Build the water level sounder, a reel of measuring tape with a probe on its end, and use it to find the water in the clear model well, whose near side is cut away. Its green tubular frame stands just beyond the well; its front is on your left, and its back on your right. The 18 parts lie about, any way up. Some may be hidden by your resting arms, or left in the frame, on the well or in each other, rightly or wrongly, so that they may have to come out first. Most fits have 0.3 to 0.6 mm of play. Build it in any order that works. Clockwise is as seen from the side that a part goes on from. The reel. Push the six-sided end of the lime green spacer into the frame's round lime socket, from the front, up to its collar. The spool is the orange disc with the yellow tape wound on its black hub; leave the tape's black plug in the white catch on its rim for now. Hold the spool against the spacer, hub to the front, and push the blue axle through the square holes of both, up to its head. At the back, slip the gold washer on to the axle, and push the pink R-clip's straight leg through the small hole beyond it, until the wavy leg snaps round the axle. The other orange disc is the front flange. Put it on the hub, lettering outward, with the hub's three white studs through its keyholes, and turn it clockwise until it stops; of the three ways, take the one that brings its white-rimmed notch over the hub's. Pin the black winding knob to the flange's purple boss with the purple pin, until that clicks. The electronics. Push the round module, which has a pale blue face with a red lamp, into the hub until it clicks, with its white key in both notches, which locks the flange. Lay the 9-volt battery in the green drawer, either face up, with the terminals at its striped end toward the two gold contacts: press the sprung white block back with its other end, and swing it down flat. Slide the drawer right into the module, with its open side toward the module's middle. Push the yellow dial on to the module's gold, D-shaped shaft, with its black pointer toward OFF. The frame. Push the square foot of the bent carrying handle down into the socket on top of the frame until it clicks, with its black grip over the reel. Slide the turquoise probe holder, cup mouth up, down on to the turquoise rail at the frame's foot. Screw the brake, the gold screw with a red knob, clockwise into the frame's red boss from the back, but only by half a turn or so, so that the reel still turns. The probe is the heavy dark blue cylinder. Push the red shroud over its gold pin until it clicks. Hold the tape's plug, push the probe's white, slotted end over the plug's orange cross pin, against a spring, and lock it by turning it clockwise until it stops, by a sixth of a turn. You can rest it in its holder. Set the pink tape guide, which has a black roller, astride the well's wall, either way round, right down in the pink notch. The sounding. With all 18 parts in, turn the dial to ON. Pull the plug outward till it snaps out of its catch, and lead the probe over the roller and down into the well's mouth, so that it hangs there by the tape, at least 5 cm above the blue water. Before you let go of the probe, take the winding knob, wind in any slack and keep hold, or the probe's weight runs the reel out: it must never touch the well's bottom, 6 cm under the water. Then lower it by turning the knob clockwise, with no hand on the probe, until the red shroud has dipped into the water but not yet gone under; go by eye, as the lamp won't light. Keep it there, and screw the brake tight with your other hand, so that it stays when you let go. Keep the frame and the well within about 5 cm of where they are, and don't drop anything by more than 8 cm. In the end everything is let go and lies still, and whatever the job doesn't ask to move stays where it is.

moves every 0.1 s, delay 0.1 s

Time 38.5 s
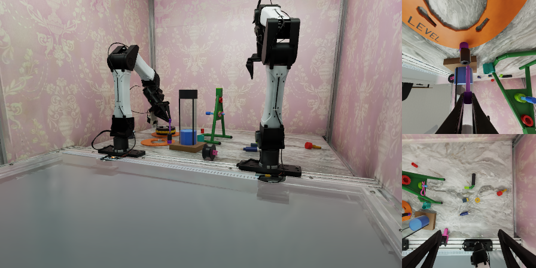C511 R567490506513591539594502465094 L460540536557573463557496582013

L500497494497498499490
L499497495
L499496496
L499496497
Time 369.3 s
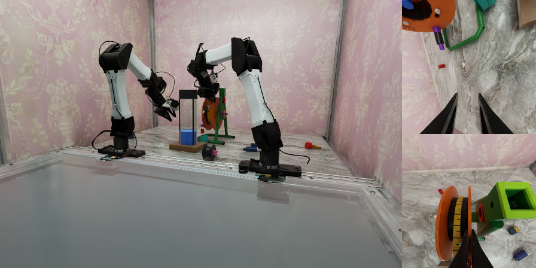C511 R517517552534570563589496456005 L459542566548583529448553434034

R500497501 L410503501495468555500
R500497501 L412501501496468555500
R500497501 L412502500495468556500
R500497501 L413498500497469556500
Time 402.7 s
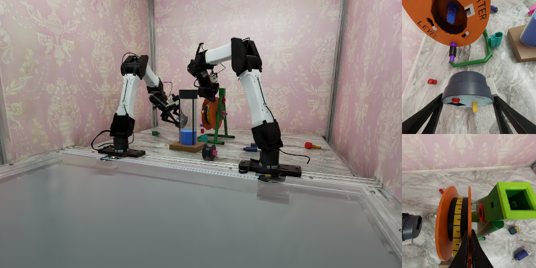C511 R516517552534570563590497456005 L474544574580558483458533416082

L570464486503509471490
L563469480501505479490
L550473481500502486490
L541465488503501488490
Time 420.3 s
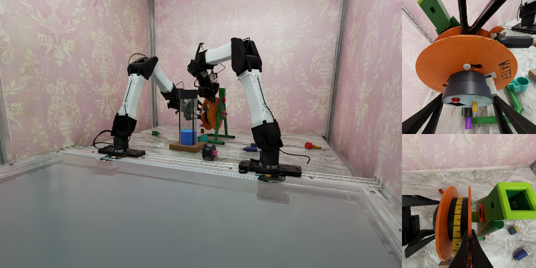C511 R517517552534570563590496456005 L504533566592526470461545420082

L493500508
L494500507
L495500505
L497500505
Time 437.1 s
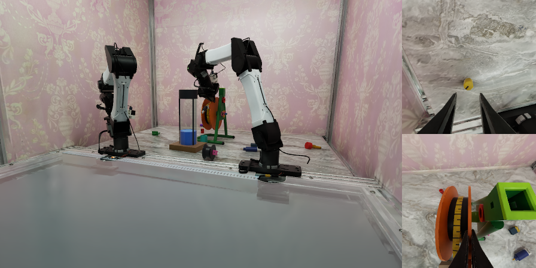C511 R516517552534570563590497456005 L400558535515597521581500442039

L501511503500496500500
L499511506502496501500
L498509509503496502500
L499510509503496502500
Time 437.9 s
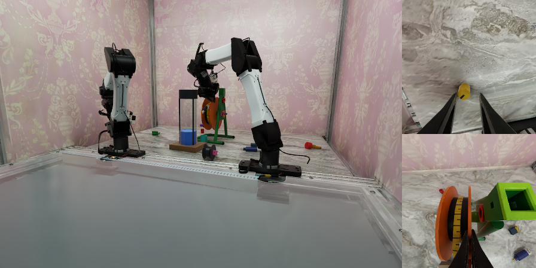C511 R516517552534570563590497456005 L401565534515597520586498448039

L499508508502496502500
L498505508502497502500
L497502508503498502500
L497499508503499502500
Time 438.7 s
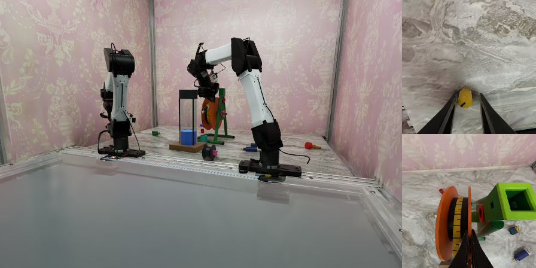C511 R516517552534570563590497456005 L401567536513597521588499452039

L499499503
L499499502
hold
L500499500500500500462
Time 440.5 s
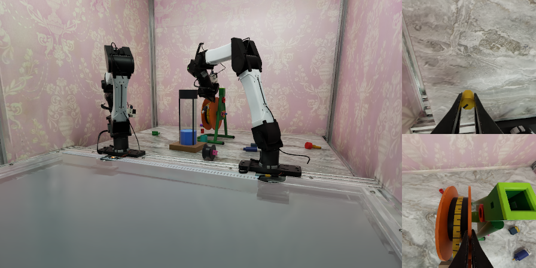C511 R516517552534570563590497456005 L401555542513596525589499454020

L554473536481475466490
L558474536478472465490
L561473535474470467490
L563474533471469468490
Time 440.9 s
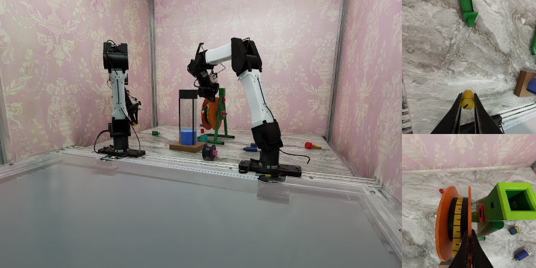C511 R516517552534570563590497456005 L415546555535592515592470474020

L567476529466470470490
L569478525462471472490
L571480521458472475490
L572481517456473478490
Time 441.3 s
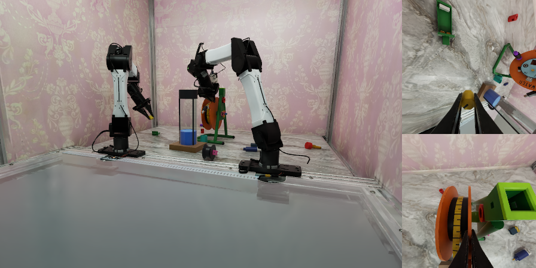C511 R516517552534570563590497456005 L438539569557582499582444513020

L573483511452474482490
L574484508450476484490
L574486503447477488490
L574488499445478491490
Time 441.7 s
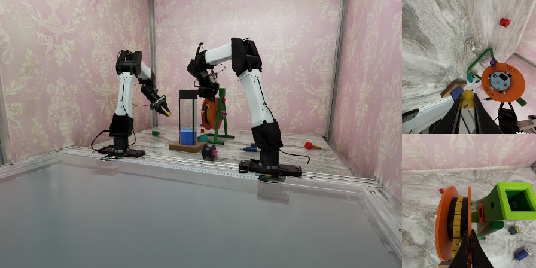C511 R516517552534570563590497456005 L458536574568571483569445546020

L573490492443480495490
L573491489441482498490
L568493483445484500490
L564493480449486502490
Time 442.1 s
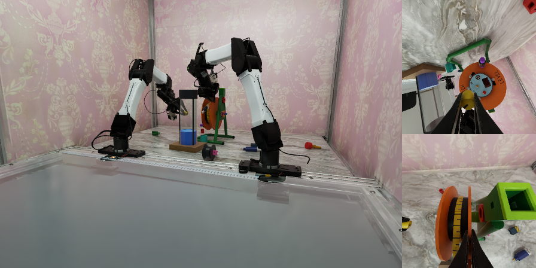C511 R516517552534570563590497456005 L485536573574555461558476578020

L549492479462489502490
L538491484475491500490
L521493492484493499490
L510494498490495498490
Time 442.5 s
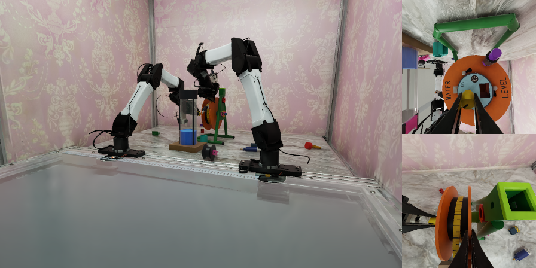C511 R516517552534570563590497456005 L498536567574547453554499584020

L503491501493496497490
L501491500495497497490
L501491500495497496490
L501491500496498496490
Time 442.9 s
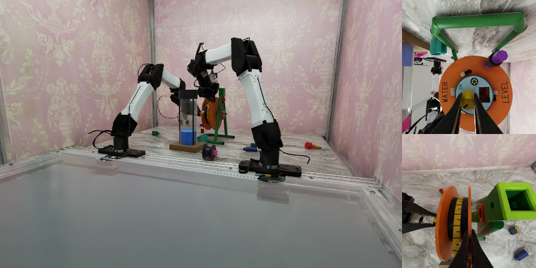C511 R516517552534570563590497456005 L499536567575546453552503585020

L500492500496498497490
L499494500497499498490
L499496499
L498497499
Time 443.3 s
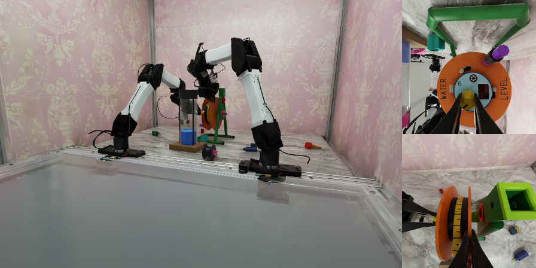C511 R516517552534570563590497456005 L500534567577542452551503586020

hold
hold
hold
hold
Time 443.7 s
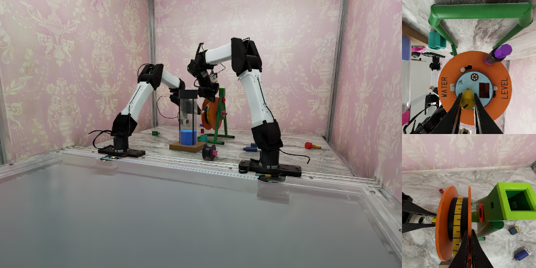C511 R516517552534570563590497456005 L499534566577542452551506586020

hold
hold
hold
hold
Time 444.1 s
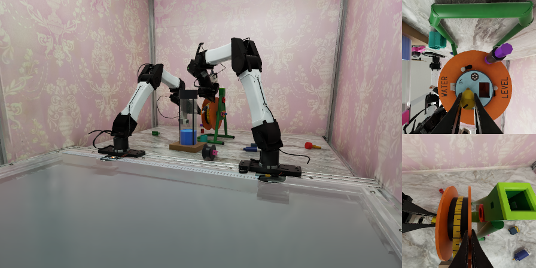C511 R516517552534570563590497456005 L499534566577542452551505586020

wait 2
L501502500
L502502499499499500490
L503502499
L504502498498499499490
L505501497
L505500496
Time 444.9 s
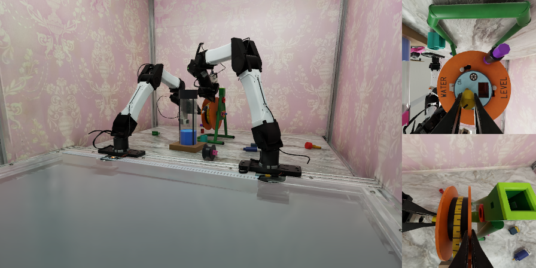C511 R516517552534570563590497456005 L500534567578542452551504586020

L504501496
L503503496
L503503495
L503503495
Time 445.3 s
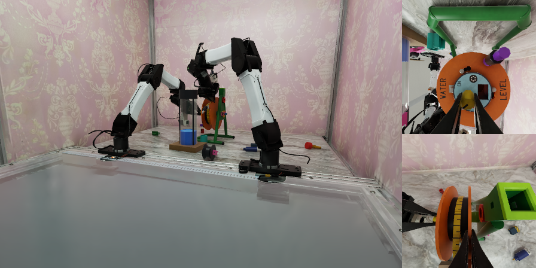C511 R516517552534570563590497456005 L500535567578541453550506586020

L503500496498499497490
L503498497498499495490
L503496497497498494490
L503496498496497493490
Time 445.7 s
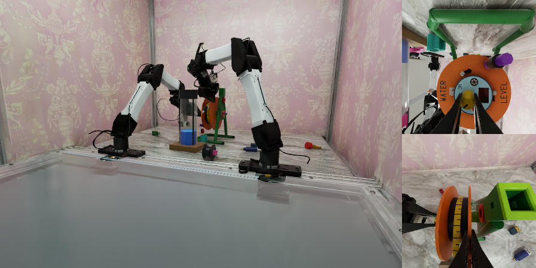C511 R516517552534570563590497456005 L500536566579539452549506587020

L503495498496497492490
L503495499497497491490
L502494499496497491490
L502494499496497491490
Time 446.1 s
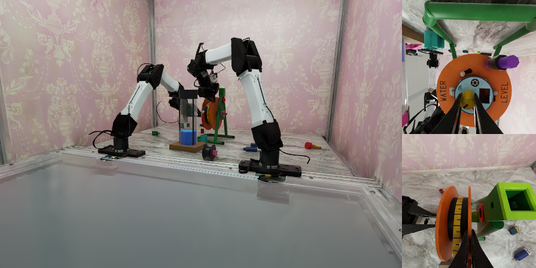C511 R516517552534570563590497456005 L500537565582533453548506587020

L503494500496497491490
L502493500497497491490
L503493500497497492490
L503492500497497492490
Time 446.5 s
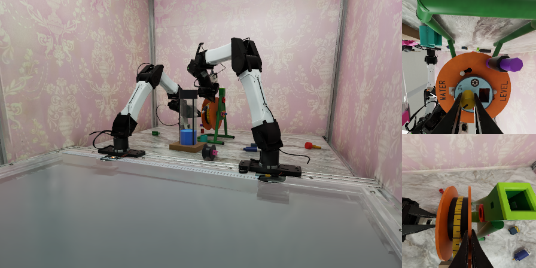C511 R516517552534570563590497456005 L500537565585527454546506588020

L504492499498498493490
L505491499499499494490
L505491499499499495490
L504492498499500496490
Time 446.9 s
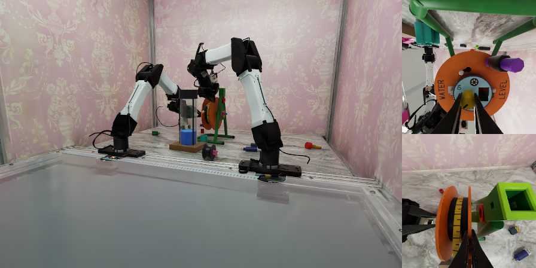C511 R516517552534570563590497456005 L501537566586523455545506589020

L503492498499500496490
L503493498499500496490
L503493498499500496490
L502494498499500497490
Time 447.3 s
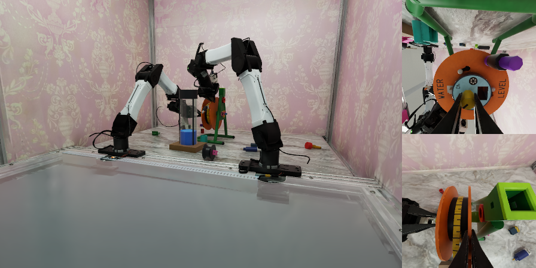C511 R516517552534570563590497456005 L501536566587522456544506590020

L502495498
L501495498
L501496498
L501497498
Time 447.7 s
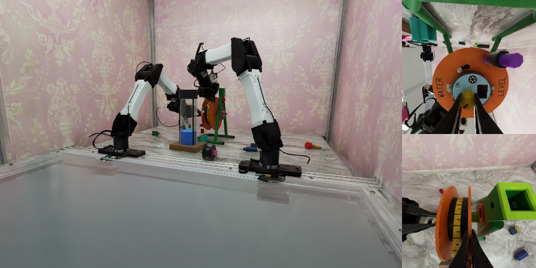C511 R516517552534570563590497456005 L501535566588521456544505590020

L501498498
L501498498
L501498498
L501499498
L501499498
L501499498
L501499498
L501499498
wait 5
L501499498499501499490
L500499497499502499490
L500499498
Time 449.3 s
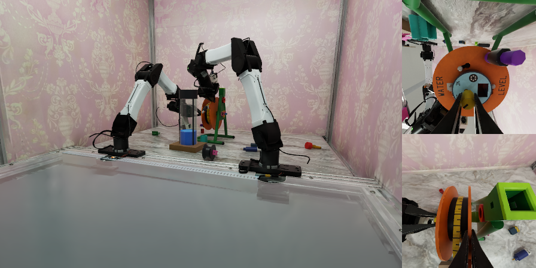C511 R516517552534570563590497456005 L501534566588519456544505590020

L501501500
L502502501498501500490
L502502502497501500490
L502503501
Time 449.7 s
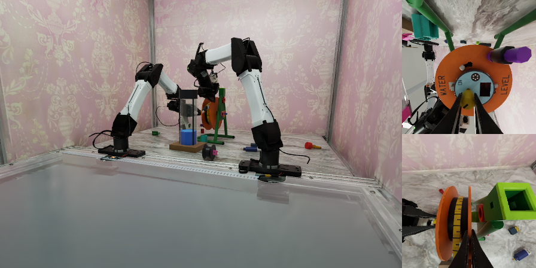C511 R516517552534570563590497456005 L501534565587520455545505589020

L501503501
L501503500
L501503500
L500502500500500499490
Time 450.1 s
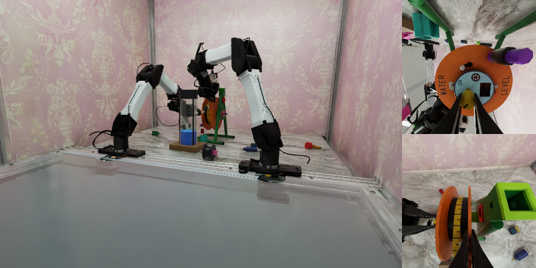C511 R516517552534570563590497456005 L501534565587519454546506589020

L500502500
hold
L500501500500500499490
L500501501
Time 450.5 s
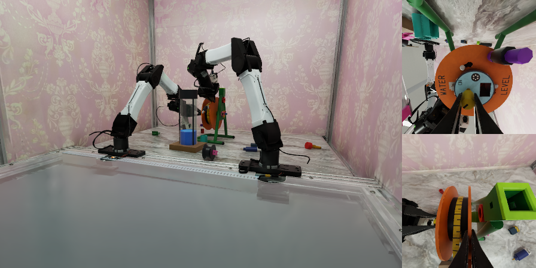C511 R516517552534570563590497456005 L501534565587519454546505589020

L501501501501499499490
hold
L501501502
L498500503503500501490
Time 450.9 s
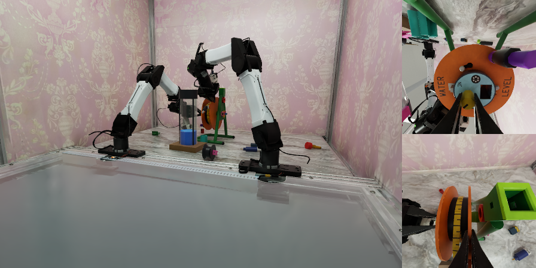C511 R516517552534570563590497456005 L502534564587516453547505588020

L495501505502499502490
L494501505502499503490
L494502505501499503490
L493502504500498504490
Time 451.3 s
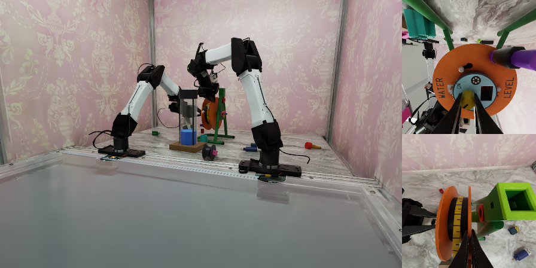C511 R516517552533570563590497456005 L503534564587516453547504588020

L493502504500498504490
L493501503499498504490
L493501503500499504490
L493500504500499504490
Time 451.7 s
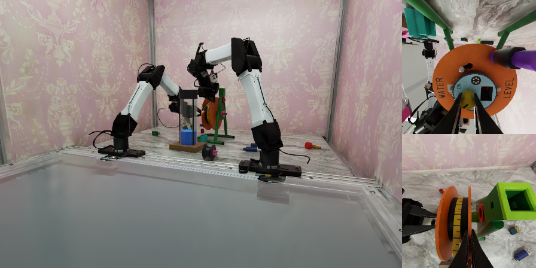C511 R516517552533570563590497456005 L503534564587515453547505588020

L493499504500499504490
L493500504500498504490
L493501505501498503490
L493501505502498503490
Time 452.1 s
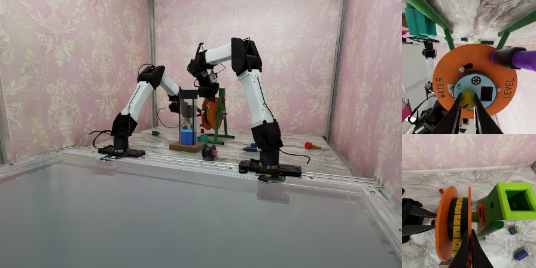C511 R516517552533570563590497456005 L503534564587515453547506588020

L493501504502499503490
L493501505502499503490
L493501505502498503490
L493501505501498503490
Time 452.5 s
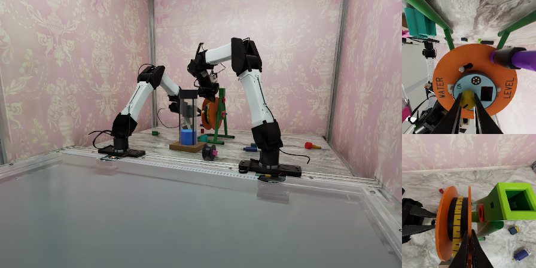C511 R516517552533570563590497456005 L503534564587515453547505588020

L493501504501498503490
L495501503502499503490
L495501502502499503490
L496501502502499502490
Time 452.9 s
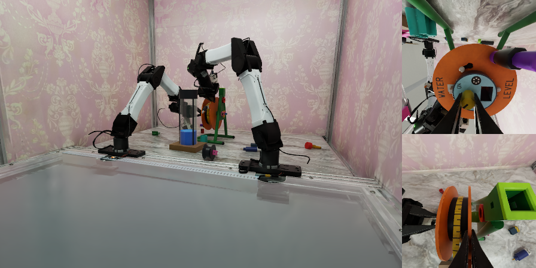C511 R516517552533570563590497456005 L503534564587515453547506588020

L496501502502499502490
L498501501
hold
hold
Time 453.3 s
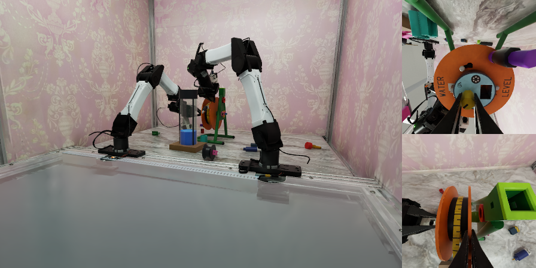C511 R516517552533570563590497456005 L502534564587517454546506589020

hold
hold
hold
R498499500501499501496 L502500498500500502490
R496499501501499502496 L505500497499500503490
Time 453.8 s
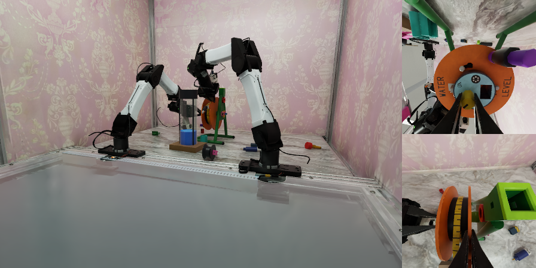C511 R516517552533570563590497456005 L502534564587518454546506589020

R495499501 L505500497499500503490
R493499502502499503496 L507500496498500504490
R491498503503498504496 L509499495497500504490
R490498503503498505496 L509499495498501503490
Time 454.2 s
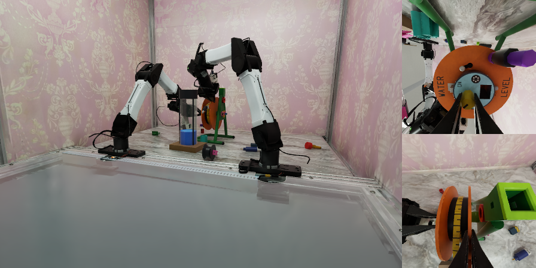C511 R516517552533570563590497456005 L501534565587520455544509589020

R490498503503498505496 L508499495
R490498503503498504496 L507499496
R491498503502498504496 L506499497
R490498503503498505496 L506499497
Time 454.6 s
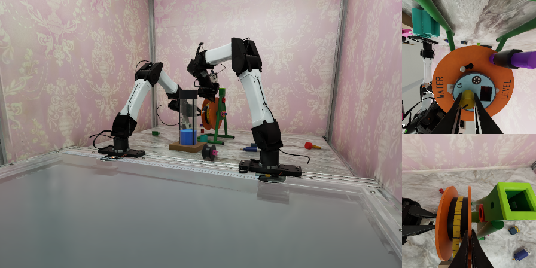C511 R516517552533570563590497456005 L502534564587522455544511589020

R491498503503498504496 L506499497
R491498503502498504496 L505499497
R491498503502499504496 L503499498
R492498503502499504496 L503499499
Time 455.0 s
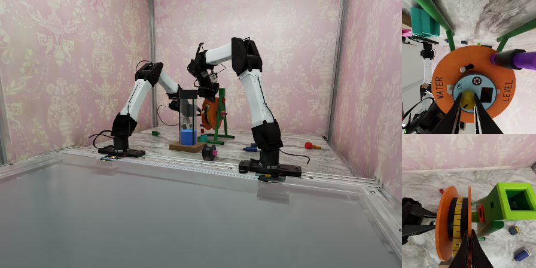C511 R516517552533570563590497456005 L503534564586522455544511589020

R493497503502499504496 L503499499
R492498503502499504496 L503499499
R493497503502499504496 L502499499
R493497503502499504496 L502499499
R493497503502499504496 L502499499
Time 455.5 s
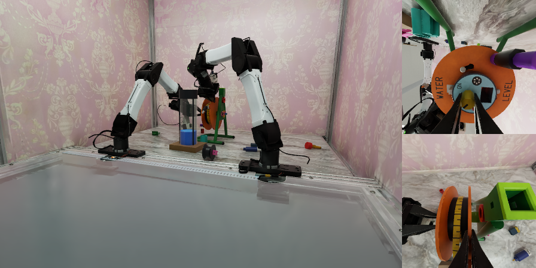C511 R516517552533570563590497456005 L503534564586523455544511589020

R493498503502499504496 L502499499
R492498503502499504496 L502499499
R493498503502499504496 L502499499
R493497503502499504496 L502499499
R498498501501500501496 L501500500500500499490
R503500499500501499496 L501500501500500500490
R503500500 L501500501500500500515
R502500500 L500500501500500500515
L500501501500500500513
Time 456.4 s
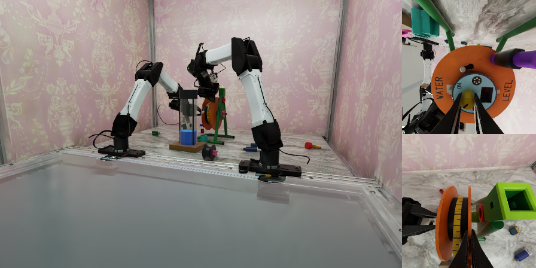C511 R516517552533570563590497456005 L504534564586523454545510589027

L497505501
L497505501
L497505501
L497505501
L497505501
R501500500500500500515 L489503505
R501500500500500500515 L482501509
R502500499499500499512 L474499513
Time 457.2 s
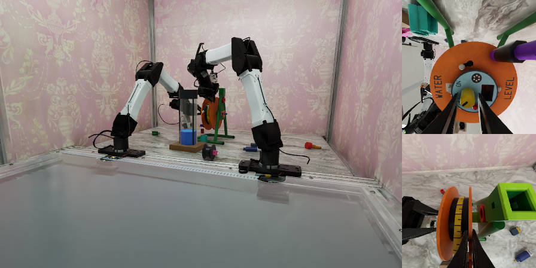C511 R515517553532569565590499456013 L504533564586522454545510589033

R507503494497501497500 L467498516
R504496487496501496500 L456502515508500508500
R500488480496501496500 L449507511516503513500
R502480471495500494500 L447516503528508521500
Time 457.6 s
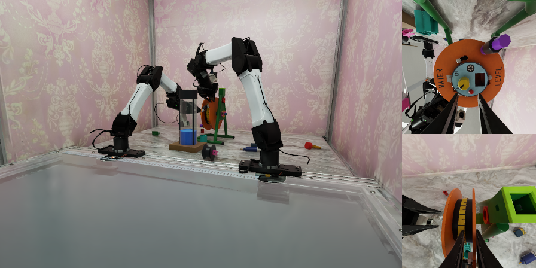C511 R514516553531569566590501456019 L497531569587522455544507589033

R507474465494498492500 L446522499539512526500
R528478464489495487525 L446522498547515530500
R553483464484493480525 L444523501552515531500
R579494461476490471514 L443527509555515532500
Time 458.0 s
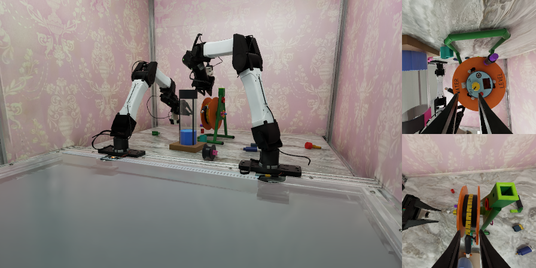C511 R509507547525568569593504462037 L484535568576550459553489584033

R593507457470487465500 L441532515556514533500
R590517449465479463500 L440532521557513533500
R584521443462473463500 L441530525558513533500
R571528445461464466500 L441525530559512533500
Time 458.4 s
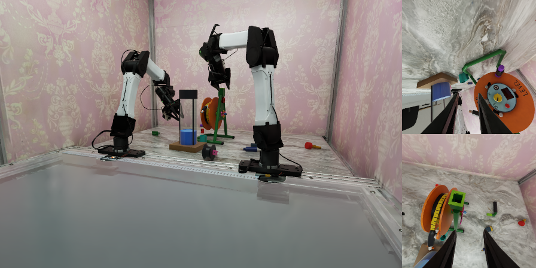C511 R531502539530571563595482475044 L470542564556581480569469566033

R559535450461458469500 L443521533560512533500
R542546465460454472500 L444517536561512533500
R527554478461452475500 L444513540563511532500
R521563489459450477500 L445507543564511532500
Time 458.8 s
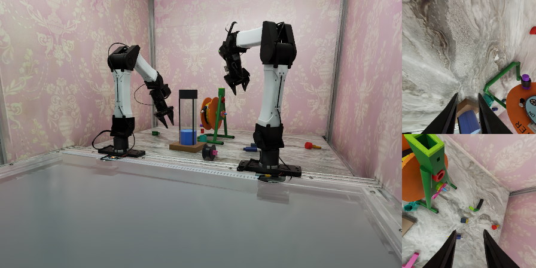C511 R546506529526579556590459517044 L456552562533593513585464538033

R521571491458450478500 L446501545565510531500
R525578490456451480500 L448494547566510531500
R528583486454451481500 L449487547567509530500
R531581478454453485500 L452480551565507528500
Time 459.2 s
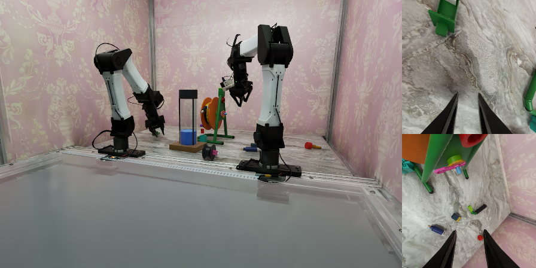C511 R550521532518588543563456564044 L443564561519585550596474507033

R533577471454455488500 L453473554565506525500
R500500500500500500500 L500500500500500500500
R500500500500500500500 L500500500500500500500
R499494496501504501500 L498502490492498501500
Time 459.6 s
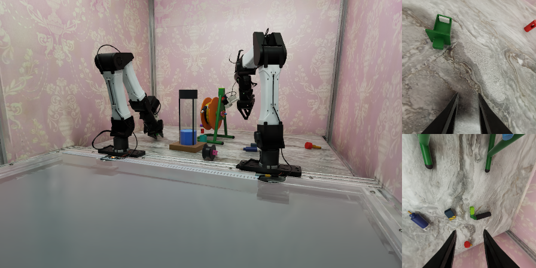C511 R554533536515593533540463584044 L444566564524577560597475494033

R513509487492501498500 L492503498498497503500
R519517481487503496500 L489502500500496504500
R518518478486502495500 L489502501500495504500
R517519477485502495500 L488502501500495504500
